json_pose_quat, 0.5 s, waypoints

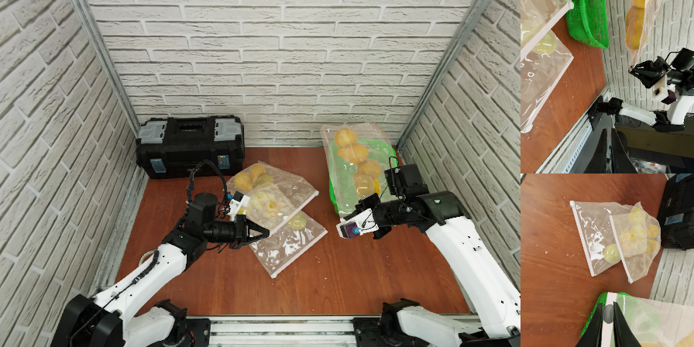R 234 -183 240, 32 51 -80, 77 35 53, 11. L 206 52 215, 9 -96 -27, -14 -28 95, 4. Camera -127 67 883, 63 -1 -78, -1 -100 0
{"right": {"position": [0.234, -0.183, 0.240], "rotation": [0.013, 0.475, 0.821, 0.315], "gripper": 0.011}, "left": {"position": [0.206, 0.052, 0.215], "rotation": [0.601, 0.795, -0.028, 0.079], "gripper": 0.004}}

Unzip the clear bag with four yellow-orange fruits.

{"right": {"position": [0.216, -0.184, 0.227], "rotation": [-0.047, 0.494, 0.820, 0.285], "gripper": 0.000}, "left": {"gripper": 0.000}}
